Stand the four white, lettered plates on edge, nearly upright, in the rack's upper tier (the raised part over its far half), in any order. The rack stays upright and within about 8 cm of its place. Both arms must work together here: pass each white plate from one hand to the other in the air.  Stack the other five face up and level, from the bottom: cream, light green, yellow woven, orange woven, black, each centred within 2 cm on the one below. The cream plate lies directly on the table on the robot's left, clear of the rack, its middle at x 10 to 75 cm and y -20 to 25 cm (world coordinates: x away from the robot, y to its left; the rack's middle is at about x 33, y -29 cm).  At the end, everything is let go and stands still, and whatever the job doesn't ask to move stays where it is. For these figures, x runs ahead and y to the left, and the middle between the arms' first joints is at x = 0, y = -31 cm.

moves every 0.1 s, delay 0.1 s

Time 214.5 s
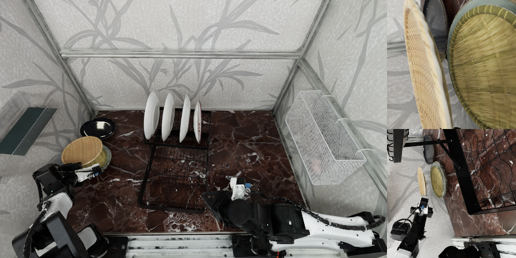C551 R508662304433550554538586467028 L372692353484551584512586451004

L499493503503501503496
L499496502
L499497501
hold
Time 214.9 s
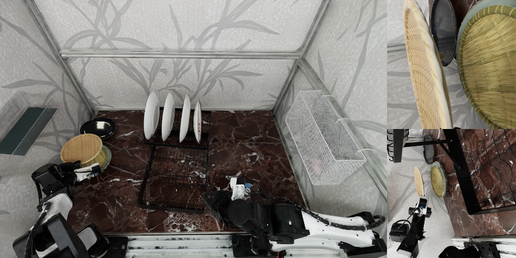C551 R508662304433550554538586467028 L372690353484548586509588453004

hold
hold
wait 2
L499512500
L498522499
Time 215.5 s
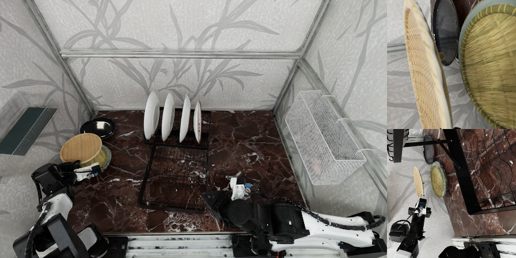C551 R508662304433550554538586467028 L372689353483547587509588454004

L497534499499499499496
L496540499
L494534501
L492526502503499501496
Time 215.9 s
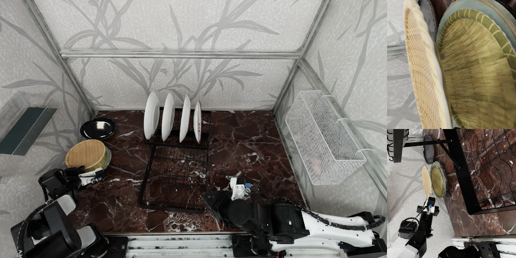C551 R508662304433550554538586467028 L373702352485551585512586450004

L491515504505499503496
L492510505505500503496
L495507505505500503496
L496507504504501502496
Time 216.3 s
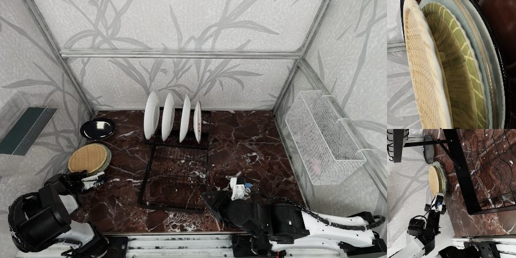C551 R508662304433550554538586467028 L371710352484550585512586451004

L498505502
L498502501
L499500501501500500514
L500502500500500499514
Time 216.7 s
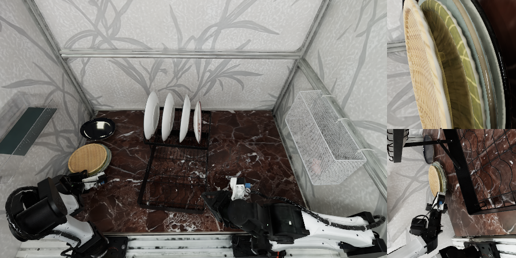C551 R508662304433550554538586467028 L371710353483548586510588454005

L500504499499500499511
L502508497498500497500
L502509497497500497500
L502509497497500497500
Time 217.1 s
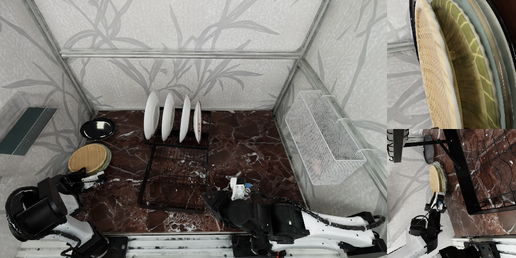C551 R508662304433550554538586467028 L370709353483545587509589456017

L501505497497500497500
L501501497498500498500
L501501498495500498500
L500498500494500498500
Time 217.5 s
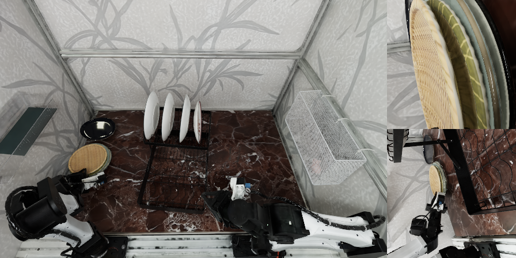C551 R508662304433550554538586467028 L371710353484547587510588454017

L499498501491500498500
L499499502488499498500
L500502500485499498500
L500504499483499498500
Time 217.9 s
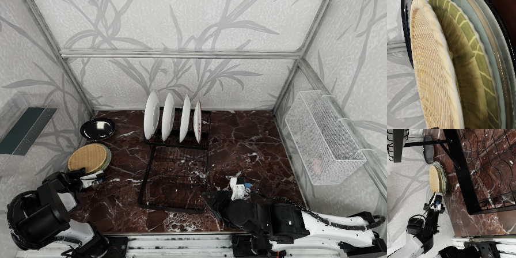C551 R508662304433550554538586467028 L370709354485552584512585449017

L500506497484499498500
L500506496485499498500
L502504493488499499500
L502500490492499500500
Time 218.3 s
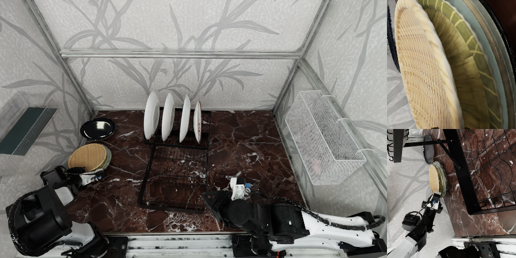C551 R508662304433550554538586467028 L370709354486563577514578439017

L503497489495499501500
L502496489496499501500
L503497488496499501500
L502499487496499501500
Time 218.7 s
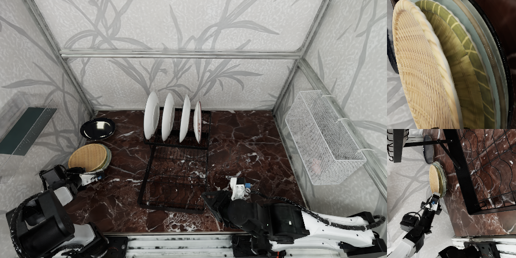C551 R508662304433550554538586467028 L371708353487565575514576437017

L502497483497499500500
L503496480497499500500
L507490477497498499500
L511484476497499499500
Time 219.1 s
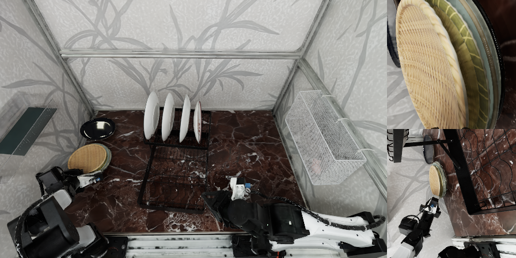C551 R508662304433550554538586467028 L370705349484565575514576437017

L517486492495494497505
L521491509493489495505
L518497517492487494500
L507495524494483496500
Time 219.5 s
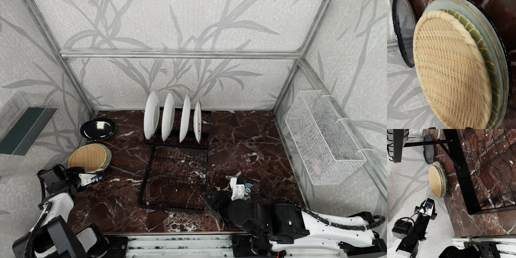C551 R508662304433550554538586467028 L376698350484564575514577437021

L498496527495479497500
L499496533496479498500
L498494526498482500500
L496492528500481501506
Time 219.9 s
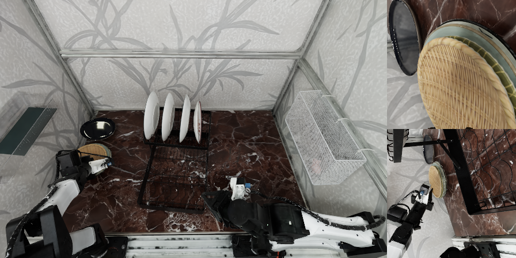C551 R508662304433550554538586467028 L381698360479569569523572435021

L497492532501481501506
L500492540501481501500
L499492532502484502500
L498492531503483502500
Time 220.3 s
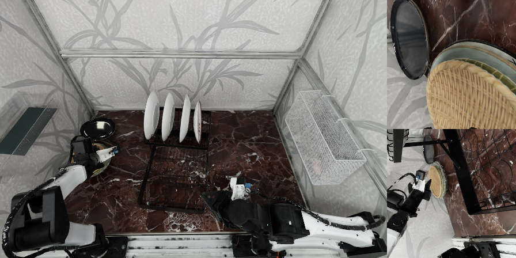C551 R508662304433550554538586467028 L384698371472570565531571437027

L499494532502483502500
L502496539502482502500
L502496530502485502500
L500500527501484503500
